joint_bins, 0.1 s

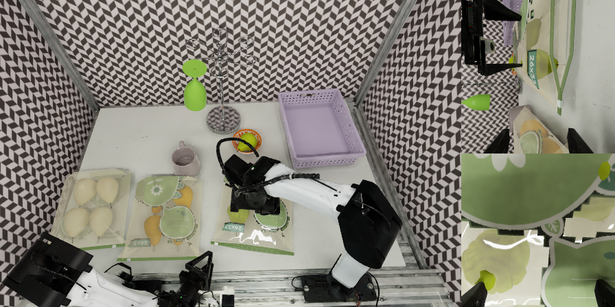R joints 47 98 71 -60 3 54, 218 -77 83, 6 0 -100, -11 -99 0, 94. L joints -114 81 25 -21 -72 7, 67 60 90, 83 -45 -32, -34 4 -94, 53. Camera -88 -14 861, 55 0 -83, -2 -100 -2

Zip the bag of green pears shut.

128 128 128 128 128 128 255 131 141 132 127 128 120 128
